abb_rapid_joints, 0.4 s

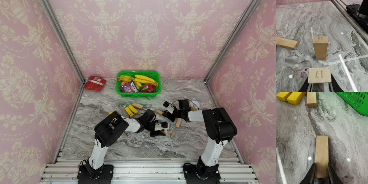R joints 10 109 48 10 -36 -36, 381 -138 22, 38 66 -65, 86 -50 -1, 24. L joints -47 119 59 17 43 33, 227 -116 38, -15 -85 -50, -98 18 -2, 24. Camera -109 58 897, 62 0 -78, 0 -100 0
T_ROB_R: MoveAbsJ [10.0,108.7,47.9,9.5,-36.3,-36.4], vmax, fine, tool0;
T_ROB_R: g_MoveTo 24.0;
T_ROB_L: MoveAbsJ [-47.2,119.3,59.2,17.2,43.4,33.4], vmax, fine, tool0;
T_ROB_L: g_MoveTo 24.1;

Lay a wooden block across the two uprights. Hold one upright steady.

T_ROB_R: MoveAbsJ [6.4,95.7,52.1,-14.4,-42.3,-48.7], vmax, fine, tool0;
T_ROB_R: g_MoveTo 0.0;
T_ROB_L: g_MoveTo 18.8;
